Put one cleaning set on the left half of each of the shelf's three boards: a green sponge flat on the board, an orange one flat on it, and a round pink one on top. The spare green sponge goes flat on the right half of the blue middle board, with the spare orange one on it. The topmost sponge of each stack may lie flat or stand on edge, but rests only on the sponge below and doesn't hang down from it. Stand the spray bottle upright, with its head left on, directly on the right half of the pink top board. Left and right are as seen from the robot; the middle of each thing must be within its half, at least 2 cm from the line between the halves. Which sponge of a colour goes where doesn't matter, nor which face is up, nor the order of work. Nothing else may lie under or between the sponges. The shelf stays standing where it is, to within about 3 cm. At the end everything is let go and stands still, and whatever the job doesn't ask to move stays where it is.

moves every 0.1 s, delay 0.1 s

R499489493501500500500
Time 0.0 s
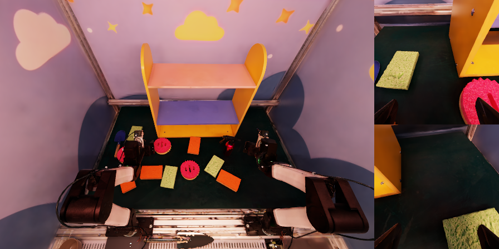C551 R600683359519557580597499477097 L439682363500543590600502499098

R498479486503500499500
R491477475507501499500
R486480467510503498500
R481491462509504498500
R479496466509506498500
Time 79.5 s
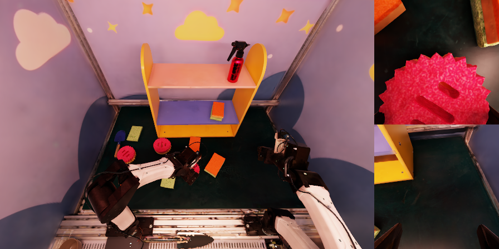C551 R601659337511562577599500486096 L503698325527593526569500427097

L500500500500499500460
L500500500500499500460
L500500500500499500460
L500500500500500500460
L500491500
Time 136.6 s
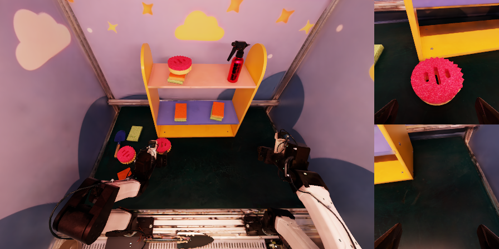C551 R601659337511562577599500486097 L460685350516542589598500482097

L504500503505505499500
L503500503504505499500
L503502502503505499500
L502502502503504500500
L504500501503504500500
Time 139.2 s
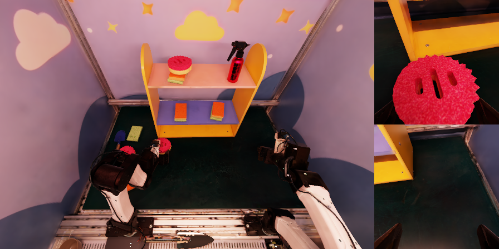C551 R601659337511562577599500486097 L461696359521540589597500477097

L503502512
L503503512
L503502511
L502499508
L501498507
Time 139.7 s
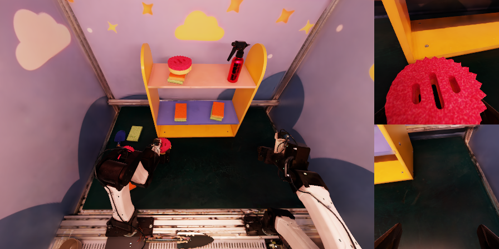C551 R601659337511562577599500486097 L462698362521539590597500477097

L501498505
L501498505
L502499505
L502499505
L502499504
L501500502
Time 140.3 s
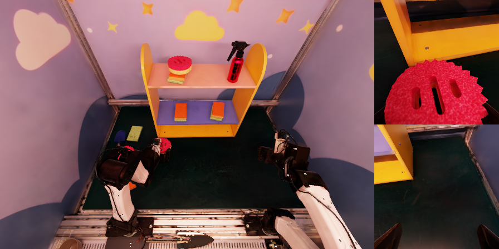C551 R601659337511562577599500486097 L462697363521538590597500477097

hold
hold
hold
hold
hold
L500499500501500500460
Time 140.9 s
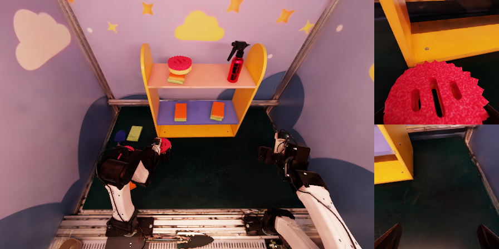C551 R601659337511562577599500486097 L462697363521538590597500477097

L500499500501500500460
L500500500500500500460
L500500500500500500460
L500500500500500500460
L501491499
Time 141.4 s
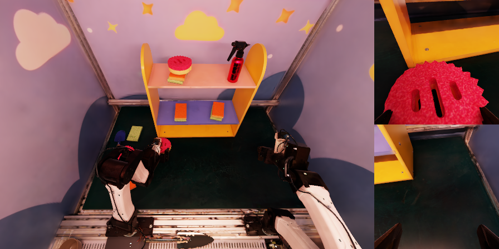C551 R601659337511562577599500486097 L462697363521538590597500477084

L501481498
L503469494
L505461490500498500490
L504477489497498500490
L501499489494498501490
L495517491491497502490
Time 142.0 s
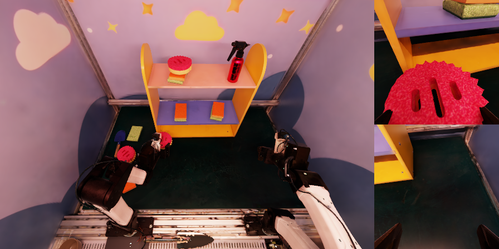C551 R601659337511562577599500486097 L465682363523530592597500476084

L494517492492497502490
L495513494494498501490
L496510494495498501490
L497508495496498501490
L497505496
